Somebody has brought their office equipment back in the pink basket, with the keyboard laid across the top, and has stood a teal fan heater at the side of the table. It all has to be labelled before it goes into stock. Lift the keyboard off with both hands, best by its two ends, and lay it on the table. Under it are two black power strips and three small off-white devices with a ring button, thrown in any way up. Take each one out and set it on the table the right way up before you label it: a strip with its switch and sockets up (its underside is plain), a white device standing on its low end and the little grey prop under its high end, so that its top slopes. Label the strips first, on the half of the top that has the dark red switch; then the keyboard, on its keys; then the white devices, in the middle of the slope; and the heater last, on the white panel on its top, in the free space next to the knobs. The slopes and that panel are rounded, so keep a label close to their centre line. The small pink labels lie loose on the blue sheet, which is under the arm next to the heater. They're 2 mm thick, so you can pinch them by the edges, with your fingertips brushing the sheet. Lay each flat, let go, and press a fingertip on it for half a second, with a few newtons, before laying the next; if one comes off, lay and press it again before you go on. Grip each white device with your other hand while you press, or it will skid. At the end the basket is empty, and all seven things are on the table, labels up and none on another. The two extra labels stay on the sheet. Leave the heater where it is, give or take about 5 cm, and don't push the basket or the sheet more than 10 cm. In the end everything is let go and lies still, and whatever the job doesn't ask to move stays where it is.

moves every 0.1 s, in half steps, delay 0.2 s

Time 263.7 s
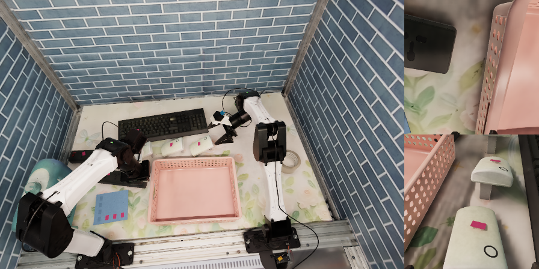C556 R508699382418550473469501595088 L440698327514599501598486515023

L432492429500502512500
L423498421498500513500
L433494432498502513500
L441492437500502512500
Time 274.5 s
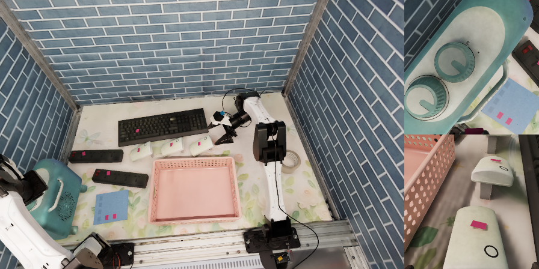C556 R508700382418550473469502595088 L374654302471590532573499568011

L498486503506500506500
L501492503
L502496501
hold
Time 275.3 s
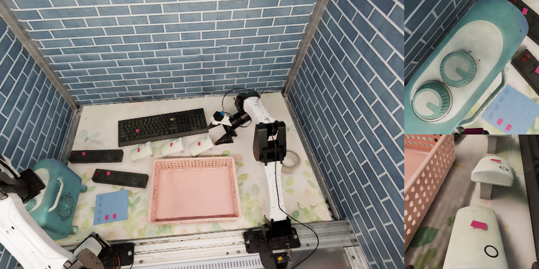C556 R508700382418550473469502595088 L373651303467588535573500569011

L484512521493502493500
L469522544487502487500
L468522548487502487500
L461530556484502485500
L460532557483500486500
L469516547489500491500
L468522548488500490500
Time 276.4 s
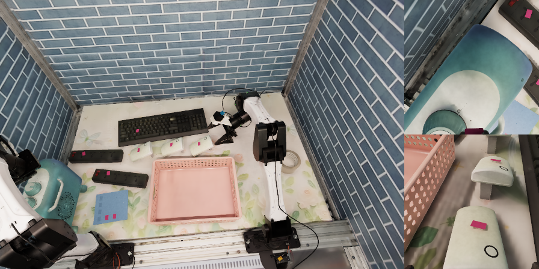C556 R508700382418550473469502595088 L361658319479595524574499567011

L506532499488500490500
L507536497486500488500
L505542496484500487500
L506540494484500487500
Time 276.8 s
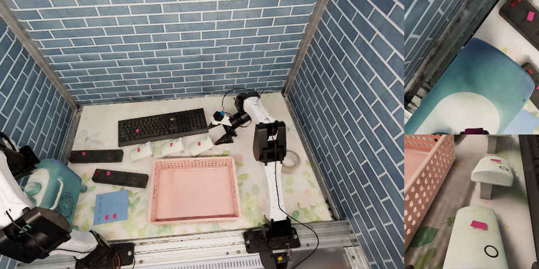C556 R508700382418550473469502595088 L359660323482596521574499567011

L506532494488500490500
L507524493489500491500
L507522493491502492500
L507522493491502492500
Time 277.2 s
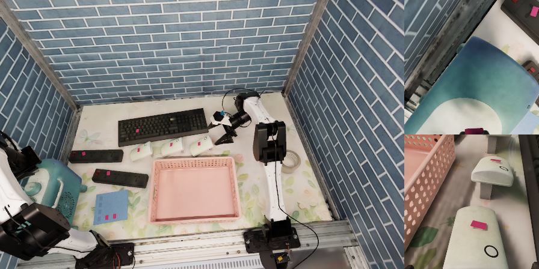C556 R508700382418550473469502595088 L359663323484597519574499567011

L507526493491502492500
L507528493491502492500
L506524494494500494500
L504520498
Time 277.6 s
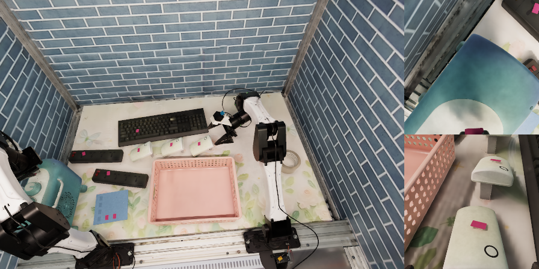C556 R508700382418550473469502595088 L359664323485597517574499567011

L503518499
L502516501
L502514501
L502514501
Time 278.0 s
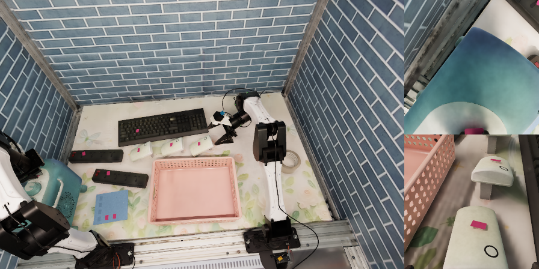C556 R508700382418550473469502595088 L359667322487598515574499567011

L502514501
L502514501
L502514501
L502514501
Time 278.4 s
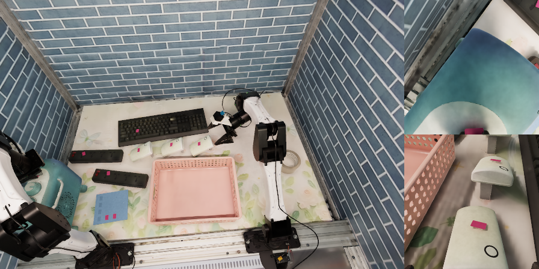C556 R508700382418550473469502595088 L359667322486598516574499567011

L502514501
L502514501
L502514501
L502514501
L502514501
L502514501
L502514501
L502506501495502497513
L502498501495502497513
L501500498495500497509
L498500496
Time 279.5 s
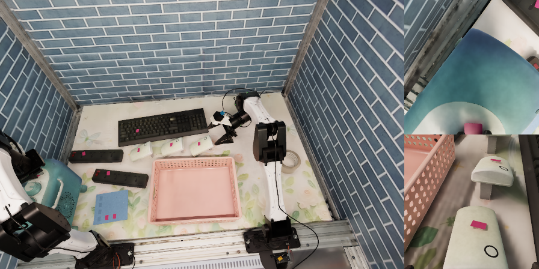C556 R508700382418550473469502595088 L360667322486598516574499567019

L498486496498500499500
L498472496500500500500
L499458497502500504500
L502450497504500505500
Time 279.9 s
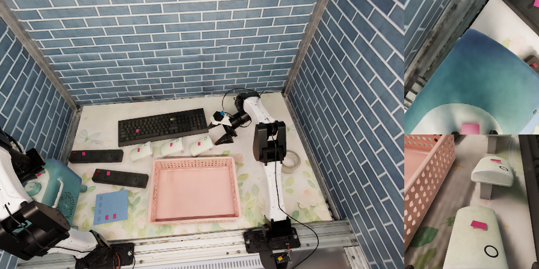C556 R508700382418550473469502595088 L360667323487598516574499567023

L504462493
L504478491
L511490502
L516490513
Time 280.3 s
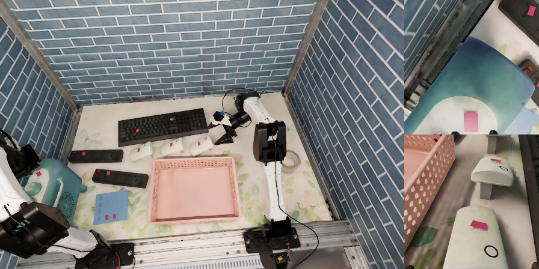C556 R508700382418550473469502595088 L359661323485597518574499567023

L515490517
L511496509
L504502501498498499500
L501508496
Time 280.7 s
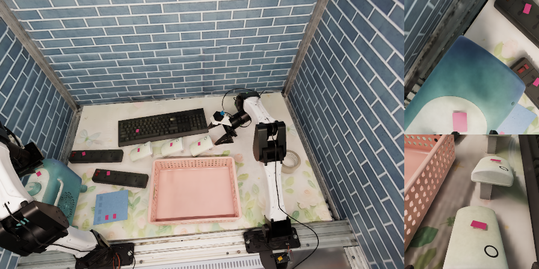C556 R508700382418550473469502595088 L361662325486597517575499566023

L501514496497498498500
L499516497495498497500
L498514499
L498508499
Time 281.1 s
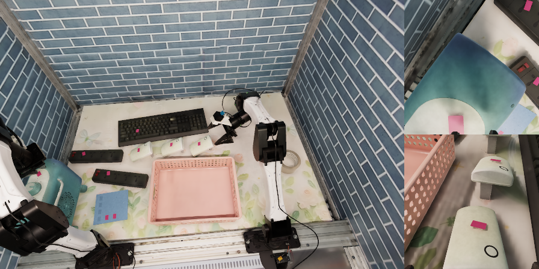C556 R508700382418550473469502595088 L362663325487598516574499567023

L498506499
hold
hold
hold
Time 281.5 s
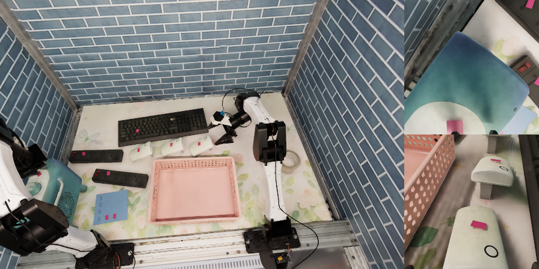C556 R508700382418550473469502595088 L362665325487598515574499567023

hold
L499506497
L499512497
L499512497
L502510497498500499500
L506514494496500495500
L506514494496500495500
L508518491493500493500
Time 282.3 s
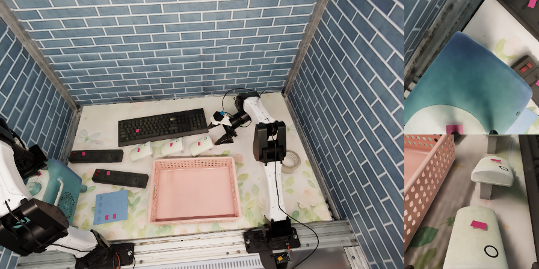C556 R508700382418550473469502595088 L362666325487598515574500567023

L511524491491500492500
L511524491491500492500
L509524489491500492500
L509524489491500492500
L509524489491500492500
L509524489489500491500
L509524489489500491500
L509524489489500491500
L509524489489500491500
L509524489489500491500
L509524489489500491500
L509524489489500491500
L509524489489500491500
L509524489489500491500
L509522489489500491500
L509524489489500491500
L509524489489500491500
L506512494494500494514
L501502498498500499514
L498488496501500503522
L493474493503498507515
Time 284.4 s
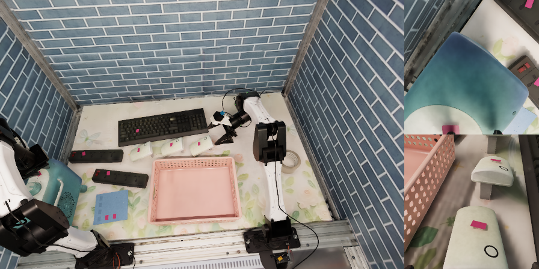C556 R508700382418550473469502595088 L362666326488598516575499566032

L493450488506498509521
L495428485509498511514
L503404471520502518521
L511396457523504523514
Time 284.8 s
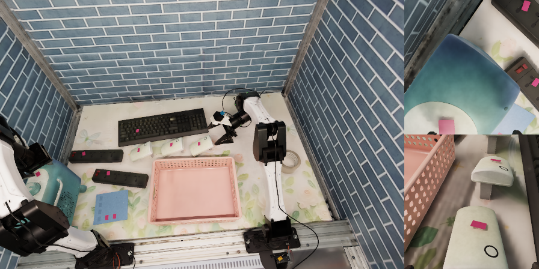C556 R508700382418550473469502595088 L362663326486597518575499566060

L519426446522506522521
L521448449520506520514
L519478460514508514508
L511494476511508509500
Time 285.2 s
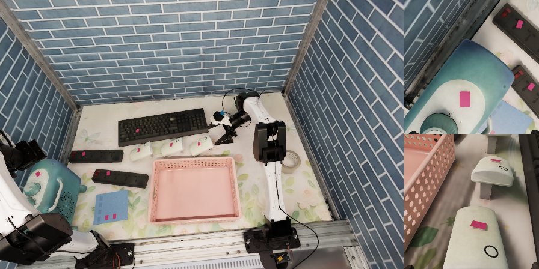C556 R508700382418550473469502595088 L362650321476593527574499567087

L503498488511508509500
L502494489512508510500
L507490490515508510500
L507486490515508510500
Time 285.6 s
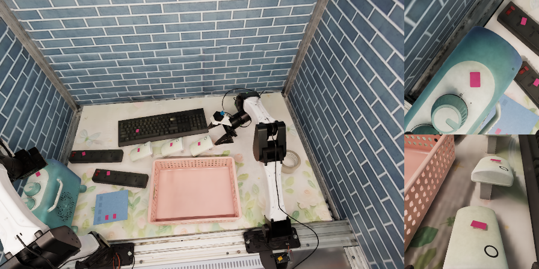C556 R508700382418550473469502595088 L364650316472592529574501567090

L506486494513508509500
L504488501512508508500
L504488505508508506500
L503488507508506506500
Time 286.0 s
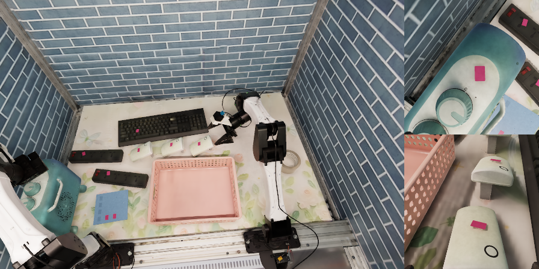C556 R508700382418550473469502595088 L365651313470589533575501567090

L503488507507506504500
L503488507507506504500
L504488505507506504500
L504488505507504504500
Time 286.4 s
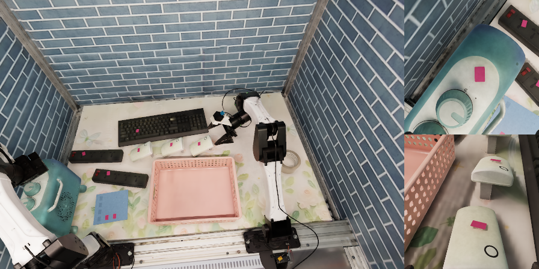C556 R508700382418550473469502595088 L365651313469589534575501566090

L503492502506504502500
L502496501
hold
hold
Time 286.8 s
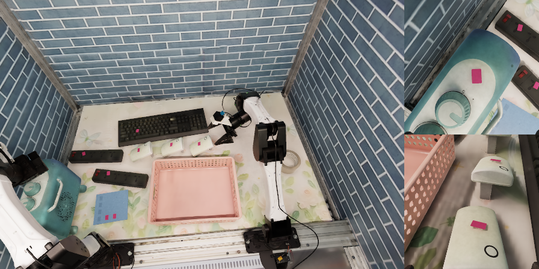C556 R508700382418550473469502595088 L365649313468587537576500565090

hold
hold
hold
hold
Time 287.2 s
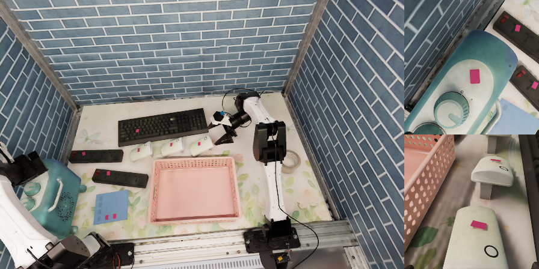C556 R508700382418550473469502595088 L365649313469587538577500564090

hold
hold
hold
hold
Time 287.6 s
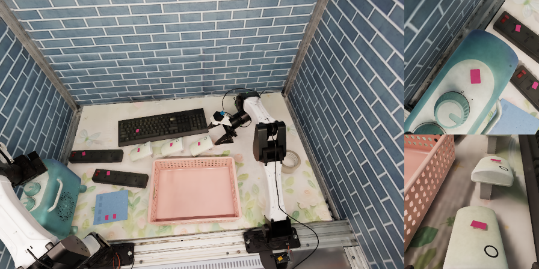C556 R508700382418550473469502595088 L365649313469587538577500564090

hold
hold
hold
hold
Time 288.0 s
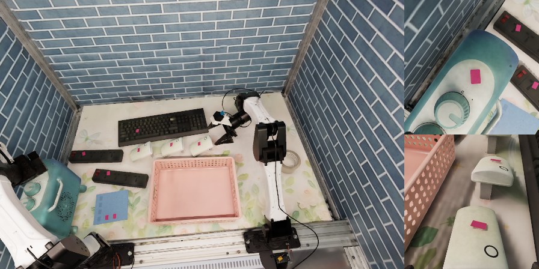C556 R508700382418550473469502595088 L365649313469587538577500564090

done
